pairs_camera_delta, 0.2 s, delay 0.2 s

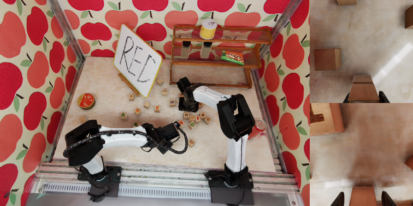R 179 35 1056, 4 35 94, 99 13 -9, 48. L 47 196 929, 27 27 93, 67 64 -38, 30. Camera 955, -1 -51 -86

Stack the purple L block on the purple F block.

R: position x=+0 y=+0 z=+0 grip=-3 | L: position x=+0 y=+1 z=+1 rotation rx=-0.1 ry=-0.2 rz=+0.1 grip=-10
